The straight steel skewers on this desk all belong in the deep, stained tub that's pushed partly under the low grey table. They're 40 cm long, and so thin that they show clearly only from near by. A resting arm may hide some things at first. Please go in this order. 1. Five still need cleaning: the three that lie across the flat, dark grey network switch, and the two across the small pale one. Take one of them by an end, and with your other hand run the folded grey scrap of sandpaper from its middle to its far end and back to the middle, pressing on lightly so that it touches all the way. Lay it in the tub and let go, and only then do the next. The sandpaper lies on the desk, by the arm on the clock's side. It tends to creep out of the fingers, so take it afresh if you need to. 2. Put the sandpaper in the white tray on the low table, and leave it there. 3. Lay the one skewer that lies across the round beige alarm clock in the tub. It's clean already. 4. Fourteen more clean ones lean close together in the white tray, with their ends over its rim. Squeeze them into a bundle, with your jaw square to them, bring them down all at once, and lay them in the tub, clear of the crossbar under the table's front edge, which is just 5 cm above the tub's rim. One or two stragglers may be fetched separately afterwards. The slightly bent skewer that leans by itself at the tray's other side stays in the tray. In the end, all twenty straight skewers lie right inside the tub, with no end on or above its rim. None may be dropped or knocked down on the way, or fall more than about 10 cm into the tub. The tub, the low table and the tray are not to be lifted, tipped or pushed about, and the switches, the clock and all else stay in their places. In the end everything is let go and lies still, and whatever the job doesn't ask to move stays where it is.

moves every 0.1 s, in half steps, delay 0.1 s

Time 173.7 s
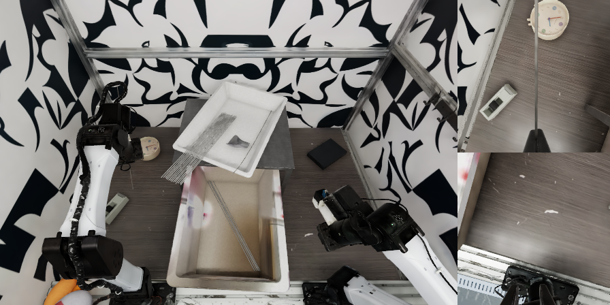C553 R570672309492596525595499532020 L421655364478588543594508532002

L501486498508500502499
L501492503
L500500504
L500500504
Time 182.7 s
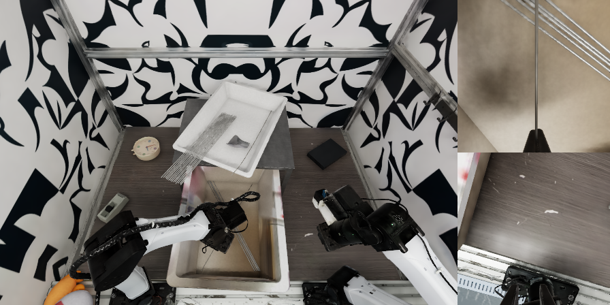C553 R570672309492596525595499532020 L493714315504600509588500452002

L503500499500500500520
L503500499500500500514
L500500500
hold
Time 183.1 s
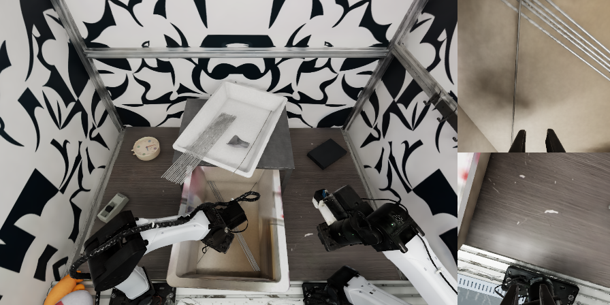C553 R570672309492596525595499532020 L493714315504600509588500453020

hold
L490460481502502497500
L478420462505504496500
L469384445508506493500
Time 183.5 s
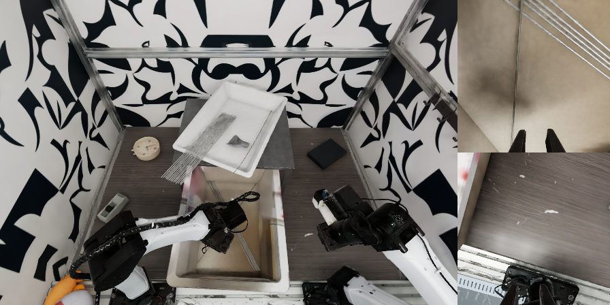C553 R570672309492596525595499532020 L492712314504600508588500452020

L466364439511508493500
L461362440512506495500
L456368444513504498500
L446370454521504500540
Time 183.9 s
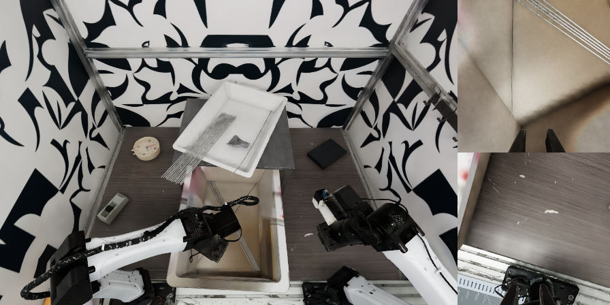C553 R570672309492596525595499532020 L488691303512598512585496447020

L438370464528502500540
L434372482539500497540
L431374499545498494532
L425380521550494490522
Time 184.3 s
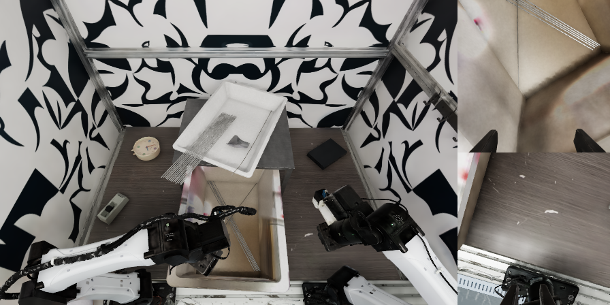C553 R570672309492596525595499532020 L482671296517595525582500443084

L423380536553490485506
L430380561546484481500
L438376579541480477500
L457388602529480478500
